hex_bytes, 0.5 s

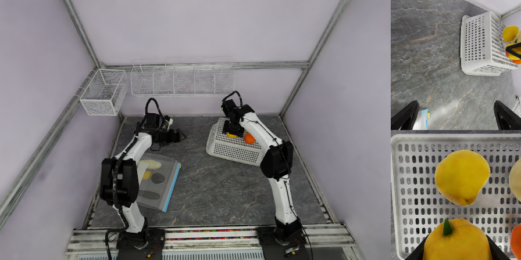R 210 742 601, 11 94 33, 96 -1 -28, 63. L -91 723 543, 62 67 40, 78 -60 -19, 95. Camera 886, 0 77 64, 100 0 0

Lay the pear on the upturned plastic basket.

8057FD7F780080080063C7FF7FC801800800800001
